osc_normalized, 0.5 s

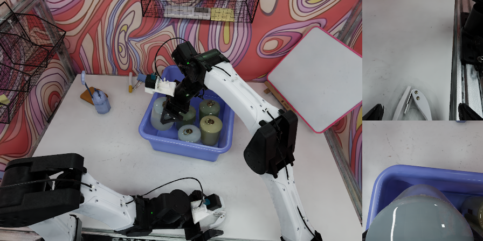R 378 74 180, 3 55 -84, 100 -7 0, 80. L 92 -87 54, 20 -85 -48, -97 -23 0, 77. Camera -123 -3 736, 64 4 -77, 6 -100 0

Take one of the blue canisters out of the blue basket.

[-0.046, -0.162, 0.173, 0.039, 0.043, -0.265, -0.44, -0.006, 0.005, 0.355, 0.031, 0.011, -0.009, -0.65]
